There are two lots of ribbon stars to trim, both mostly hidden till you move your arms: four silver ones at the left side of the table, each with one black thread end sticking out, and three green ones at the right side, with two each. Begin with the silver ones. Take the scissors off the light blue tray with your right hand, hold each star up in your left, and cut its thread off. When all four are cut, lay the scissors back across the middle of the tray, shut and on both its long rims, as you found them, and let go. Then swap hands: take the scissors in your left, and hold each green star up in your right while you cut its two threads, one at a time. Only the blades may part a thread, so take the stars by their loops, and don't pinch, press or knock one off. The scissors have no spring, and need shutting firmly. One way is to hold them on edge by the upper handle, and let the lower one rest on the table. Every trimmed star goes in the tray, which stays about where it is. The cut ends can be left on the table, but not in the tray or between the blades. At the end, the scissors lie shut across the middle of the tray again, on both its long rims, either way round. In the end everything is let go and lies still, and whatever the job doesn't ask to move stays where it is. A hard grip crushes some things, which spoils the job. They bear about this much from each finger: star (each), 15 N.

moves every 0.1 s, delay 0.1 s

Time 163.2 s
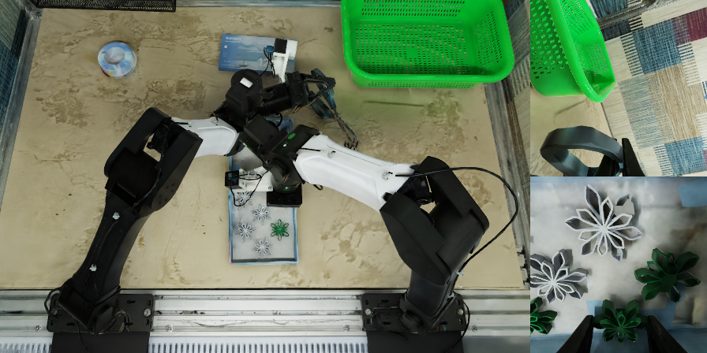C572 R510718310494600501499499600045 L536691365595497532507404471008

R499501497
hold
hold
hold
R500500500500500500510
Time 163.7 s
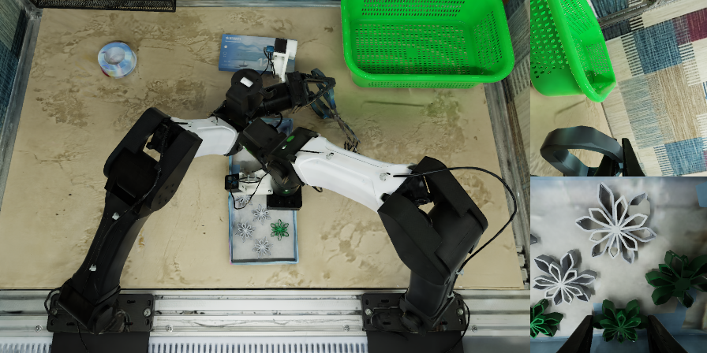C572 R510718309494600501499499600047 L536691365595498532507404472008

R500499500500500500510
R500476500500500500506
R500453500
R515443496501504500500 L500502500496500498493
R530439491502507500500 L500504499492500498493
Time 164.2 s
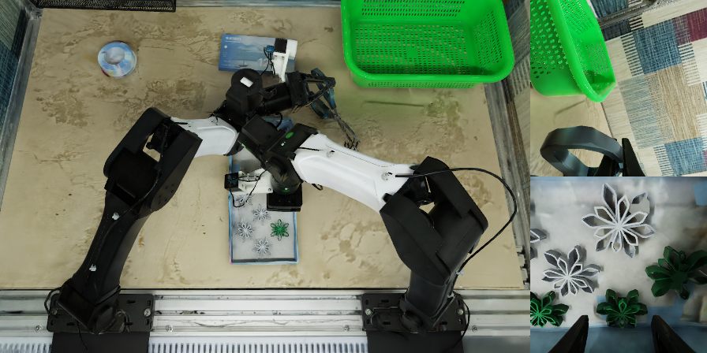C572 R510712310495600500499500600054 L536691365595498532507404472008

R557452480501512498500 L500509500486501496493
R576469473499515495500 L500513500482501496493
R588482471498518493500 L500519500478501495493
R587484473499518492500 L500524500476501495493
R584483481501528494500 L501529498479501498493
